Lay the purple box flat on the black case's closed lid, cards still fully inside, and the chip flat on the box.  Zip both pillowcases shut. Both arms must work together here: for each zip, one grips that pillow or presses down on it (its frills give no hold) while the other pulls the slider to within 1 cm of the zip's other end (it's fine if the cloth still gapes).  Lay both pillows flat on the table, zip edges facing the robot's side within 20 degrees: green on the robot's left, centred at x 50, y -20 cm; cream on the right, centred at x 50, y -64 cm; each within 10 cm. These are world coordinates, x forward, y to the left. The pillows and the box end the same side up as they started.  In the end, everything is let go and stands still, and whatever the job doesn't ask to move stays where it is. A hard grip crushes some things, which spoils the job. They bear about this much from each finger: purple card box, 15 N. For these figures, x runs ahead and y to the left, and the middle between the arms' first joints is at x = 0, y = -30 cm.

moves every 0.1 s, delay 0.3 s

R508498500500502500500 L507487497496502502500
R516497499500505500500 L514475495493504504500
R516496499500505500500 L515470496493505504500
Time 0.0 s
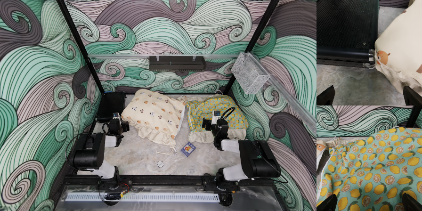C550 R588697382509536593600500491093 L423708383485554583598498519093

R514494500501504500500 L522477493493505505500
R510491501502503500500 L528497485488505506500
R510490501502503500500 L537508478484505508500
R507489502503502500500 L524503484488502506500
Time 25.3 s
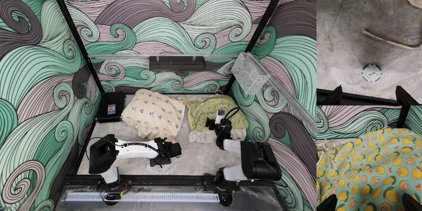C550 R594695381515536592599500484093 L495710313495599514598502518073

L498497503504499501500
L497497505504500501500
L497497505504500501500
L497497504504500501500
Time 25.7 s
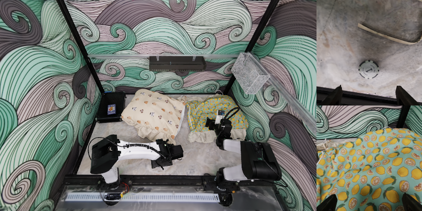C550 R594695381515536592599500484093 L496711312495599514598502518073

L497497503503500501500
L497498502
L497498501
L498498500
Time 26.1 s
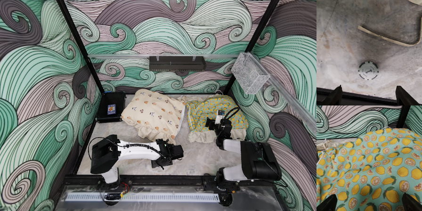C550 R594695381515536592599500484093 L496710313495599516598502518073

L498499500
L498499499
L498499499
hold
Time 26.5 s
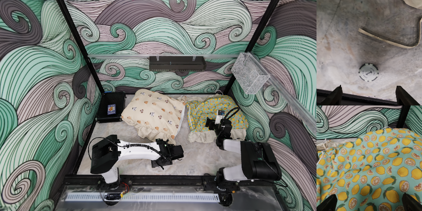C550 R594695381515536592599500484093 L496710313494598518598502518073

hold
hold
hold
hold
hold
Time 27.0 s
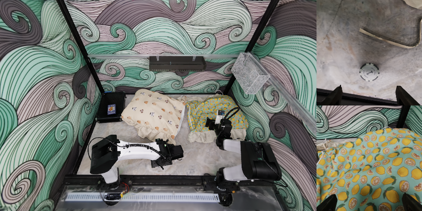C550 R594695381515536592599500484093 L496710313494598518598502518073

hold
L500513500500500500483
L500522500500500500483
L501528500500500500490
L504528502
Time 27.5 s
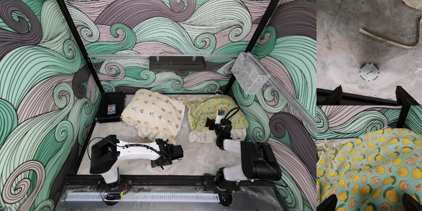C550 R594695381515536592599500484093 L496710313494598518598502518069

L506526502
L505523501
L504519501
L503517500
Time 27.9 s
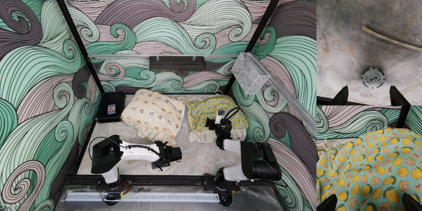C550 R594695381515536592599500484093 L494716313493598518598503518056

L503517500
L502517499
L501515498
L499512497
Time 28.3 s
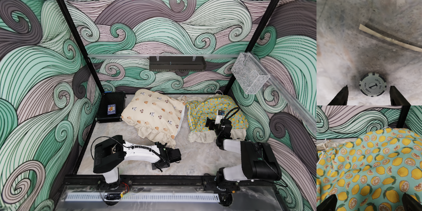C550 R594695381515536592599500484093 L494720313495598518598502518056

L500509498500500500474
L500508499500500500474
L498508499499500501485
L499507499499500501492
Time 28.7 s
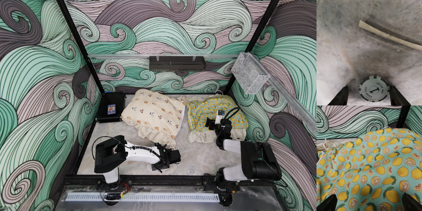C550 R594695381515536592599500484093 L494722312495598518598502518051

L499508499499500501493
L499508499499500501492
L499507499
L499507499
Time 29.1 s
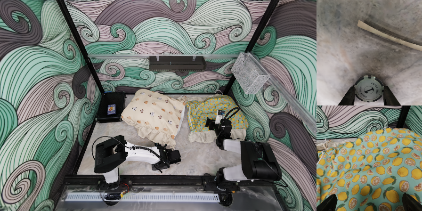C550 R594695381515536592599500484093 L494722312495598518598501518039

L499507499
L499507499
L499507499
L499507499
L499507499
L499507499
L499507499
L499507499
L499507499
L499507499
L499507499
R494498500495498497500 L498492500499501501490
R488497501491495494500 L497477501499502501490
R489495501491495494500 L497476501
R487494502491494494500 L490474511500503500490
R487499500490494494500 L482478522500503499490
R485502499488493493500 L472482530499504500490
R488500499491495494500 L476488522499505501490
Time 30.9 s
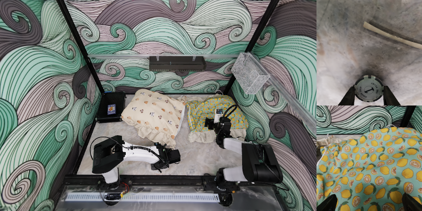C550 R592695382513541591599496488093 L493719312494598518598503517038

R488499499492495494500 L476490520499507502490
R488500499492494494500 L476490521498507501490
R486499500491493494500 L471488526498507501490
R489497500493494495500 L477489522499506500490
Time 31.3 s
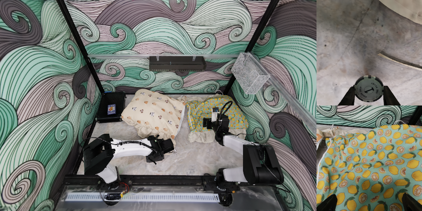C550 R588696382509549587599490495093 L486714321496598519598501519038

R487499500492494495500 L478489521499508500490
R486502499491493495500 L477490522499509500490
R483502499490492495500 L473488527498508500490
R487502500492493495500 L479490522499507500490
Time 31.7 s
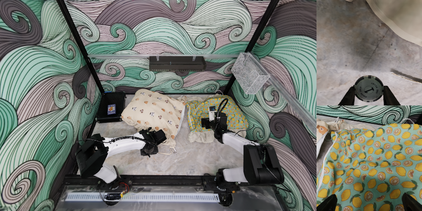C550 R585696382506555584599486502093 L478711330495598519598502517038

R487505499491492495493 L481489521499509500490
R486507498490492495493 L481486524500509498490
R483506499490491495500 L478483531500509497490
R485503499492492496500 L484483528501507497490
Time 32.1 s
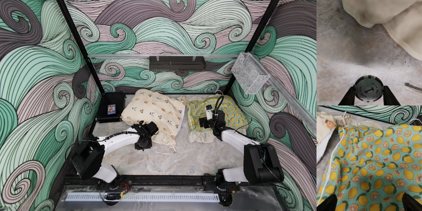C550 R581695383503560580598482509092 L469710338494598517599503515038

R485504498492491497489 L487482529502509497490
R484505498491490497489 L485483530502509498490
R481505499490489497494 L480483534501508498490
R483503499492491497500 L484486529501507498490
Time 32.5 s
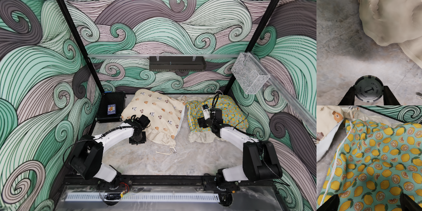C550 R577697383501566576596479517084 L460707345494599516599504513038

R483503498492490497489 L484488528501508498490
R483505497491490497489 L482488529500509498490
R481505497490488497494 L479485535501508498490
R483504497492490498500 L483487531501507498490
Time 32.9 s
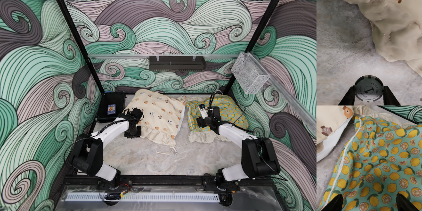C550 R574697384497570571594478526074 L453704354495598517599503510038

R483504496492490498489 L484487530501508498490
R482505496491489498489 L482487531501508498490
R480505497490487498493 L477486536501508498490
R483504497492489499500 L482487530502506498490
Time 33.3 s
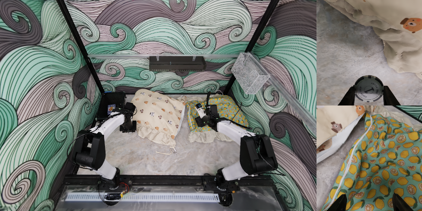C550 R570698384493575566591477535063 L445701362496599516600503507038

R483504495492489499489 L482487529502507498490
R482505494491488499490 L481487530501507498490
R480504496491487498494 L477486536501507498490
R483503496492489499500 L480488531502506498490
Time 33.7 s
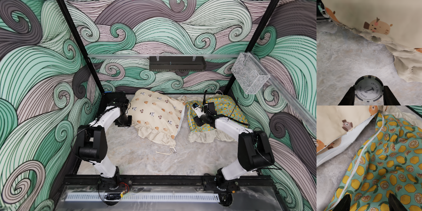C550 R566699385489579560587478545052 L437699371496599516600503505038

R483504494492489499489 L480492529502506498490
R482505493491488499489 L479494530501507498490
R480506494491487499494 L475495536501507497490
R482505494492489500500 L479495531502505498490
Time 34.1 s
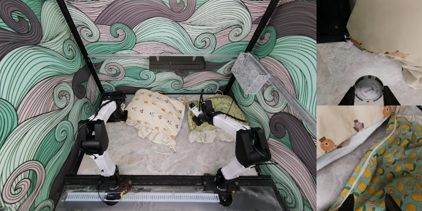C550 R562700386485582555582479554042 L430696380497599516600503502039

R483505493492488500489 L480496529502506498490
R482505493491487500489 L480496530502506498490
R480504494491486501494 L475496537502506497490
R482504493492488501500 L479497530502505497490
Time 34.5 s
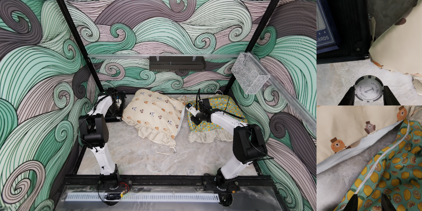C550 R558701386481585549576481562032 L422696388497599516600503499039

R482504491492488501489 L478499528501505498490
R481505491492487501489 L479499529501506498490
R479505492491486501493 L475499535501506498490
R483504492492488501500 L480501528501506497490
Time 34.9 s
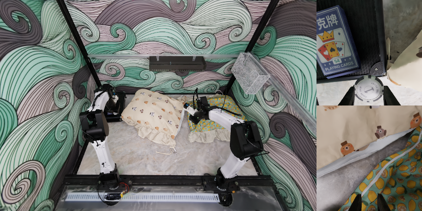C550 R554702387477588542570484570021 L414696398498599517600503497038

R480505491491486502495 L479506523500505497490
R476506490490483503495 L480509522499505497490
R471506491489480503492 L487510518500505497490
R470507489489479504500 L494512510500504497490
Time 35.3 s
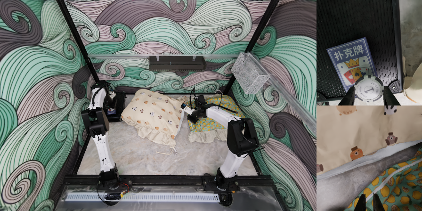C550 R550703388473589536562488577011 L406696408498598518600503494038

R473506487489480504500 L502509499499503497490
R477506485489482504500 L504506501501503497490
R484504485491487503500 L503504504502502497490
R489503485492491503500 L503503505502502497490
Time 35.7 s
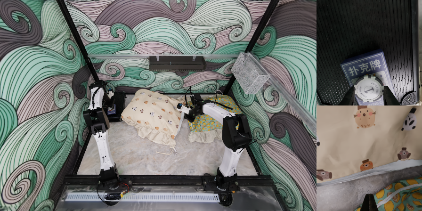C550 R543704390466590526549493587000 L401699412499599516600503491038

R493502485493494502500 L503504505502502497490
R494501488494496502500 L503504505502502497490
R494501490495497501500 L503504505502502497514
R494502490495497501500 L503504505502502497507
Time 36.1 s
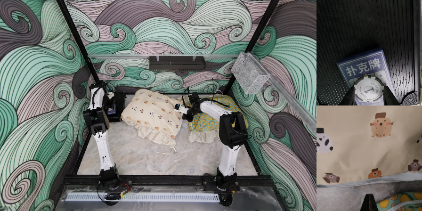C550 R539705389462590519540497592000 L401700411499599515600502491038

R495502492496498501500 L503503505502502497500
R497502494497499501500 L503503503501502498500
R499501496 L502503503
L502503502
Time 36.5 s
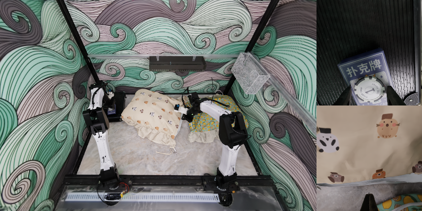C550 R538705387461591516538500593000 L401700412500599516600502491047

L501503502
L501503501500500499508
L501502501500500499508
L500501500500500500505
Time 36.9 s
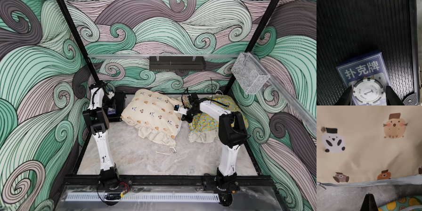C550 R537705386460591514537502593000 L402700412501599517599501489045

hold
L498495500
L498490500
L498487500
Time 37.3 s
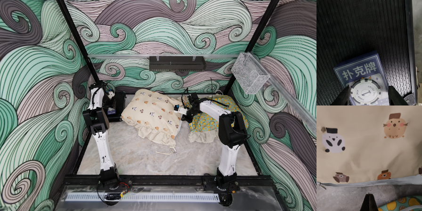C550 R537705386460591514537502593000 L402700413503598518599499489052

L498485499
L498483497
L499482496
L499483497
L498485496
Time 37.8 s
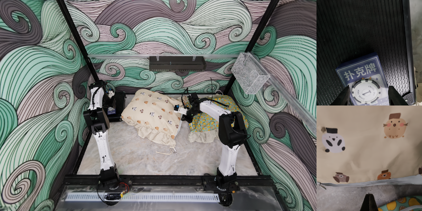C550 R537705386460591514537502593000 L402699413503598518599499489052

L498489496
L498492494
L499493495
L498493497
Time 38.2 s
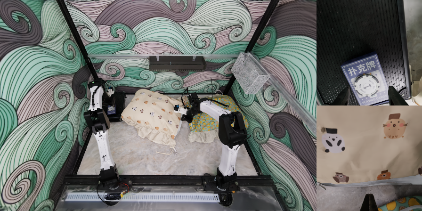C550 R537705386460591514537502593000 L402695414503598519599499489052

L498493498
L497493498
L498494498
L498495498
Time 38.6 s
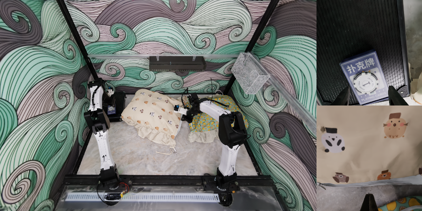C550 R537706386460591514537502593000 L403695413503598517599499489052

L498495499
L497495500
L498497500
hold
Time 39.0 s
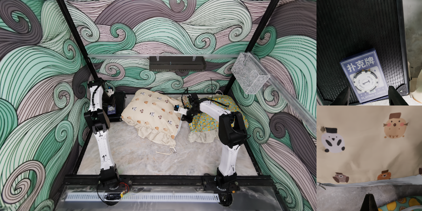C550 R537706386460591514537502593000 L403694413503599517599499489052

hold
hold
hold
L500498501
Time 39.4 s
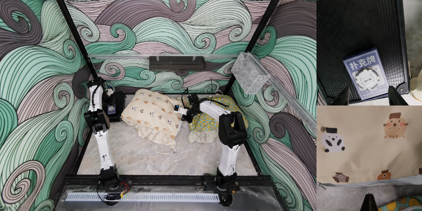C550 R537706386460591514537502593000 L402693413502599517599500489052

L500497501
L500497501
L500497501
L500496501
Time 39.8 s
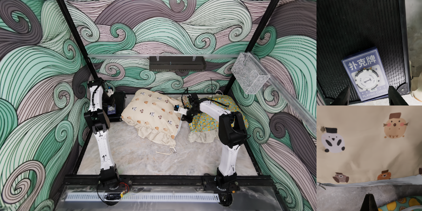C550 R537706386460591514537502593000 L402694412502599516599500489052

L500495501
L500495501
R500499501500500500506 L514495506502503496495
L529496511504505491495
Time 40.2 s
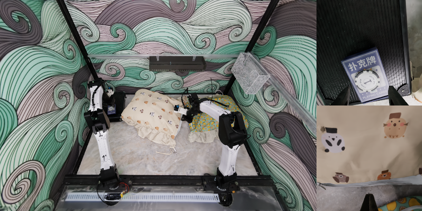C550 R537706386460591514537502593000 L402695412502599516599500489052

R499499501 L537499513504507488492
L548511513502509485492
R499499501 L550512514503510484492
R499499502 L546513515503509484492
R499499502 L535511511502506487492
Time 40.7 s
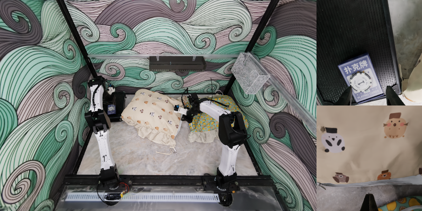C550 R537706386460591514537502593000 L407691415507597522599496486044

R499499502 L529507511503505489492
L525509510502505490492
L525510508501505491492
R499502499 L523510508501504492492
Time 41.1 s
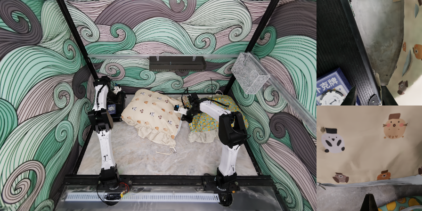C550 R537705386460590514537502593000 L419692418520595524596485478033

R499503499 L521511507501504492492
R500503500 L519512506500503493492
R500503500 L517512505500503493492
R500503500 L516508505500503494492
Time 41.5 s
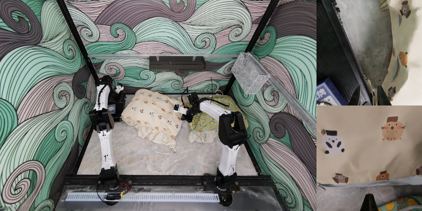C550 R537705387460590514537502593000 L424691420526593526595481474021

R500503500 L517508505500503494494
R500503500 L515508504500503494495
R500502500 L512508504500502495495
L509509503499501496495
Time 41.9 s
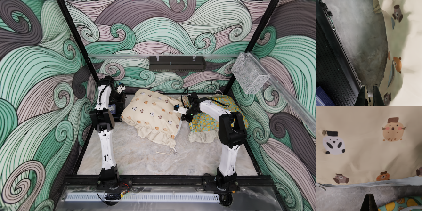C550 R537705387460590514536502593000 L427692421530592526593478472010

L508510502499501496500
L507510501498501497500
L507510501498501497500
L506507501499501497506
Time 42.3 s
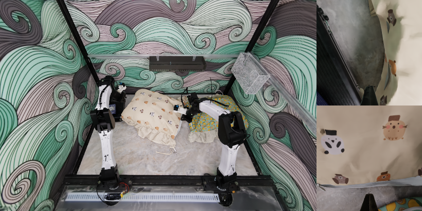C550 R537705387460591514537502593000 L429692422532591527593477470000

L505507501
L503508500
L501508500
L500507499
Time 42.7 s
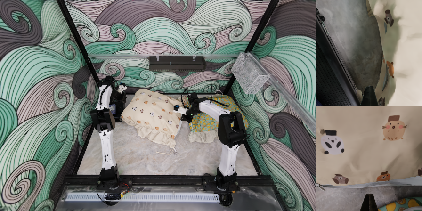C550 R537705387460591514537502593000 L430692422534590527592475470000

L499502500
hold
hold
R499509501 L500513499497501501500
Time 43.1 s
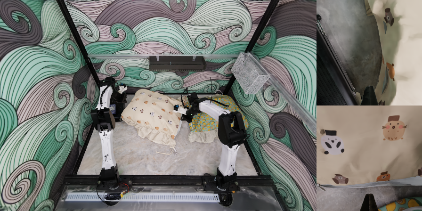C550 R537705387460591514537502593000 L431694422535590526592473470000

R498519501 L501526499495501502500
R497528501 L502536499493502503500
R497535500 L502540499492502504500
R494530501 L505531498493502505500
R490521505 L507519497494502505500
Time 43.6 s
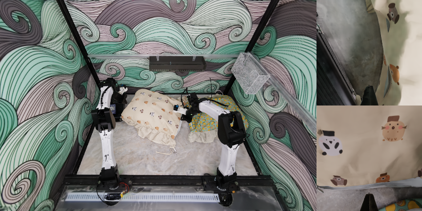C550 R536707387460590514537502593000 L431698422535591524591472470000

R482511509 L512503495496502505500
R477506510 L517494493497502505500
R483502502502499501500 L516493481496501505500
R486499492503498503500 L517493469494500503500
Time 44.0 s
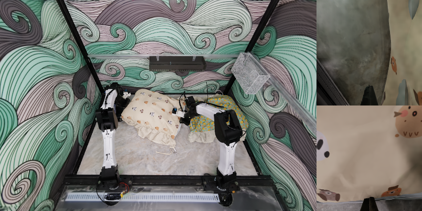C550 R535715387461591512537504593000 L434710421534593515591471470000

R489498480503496504500 L518491456494499502500
R489495469503494505500 L520488452495499501500
R486489473504493507500 L520485462
R484486473505492507500 L518483466500500500500
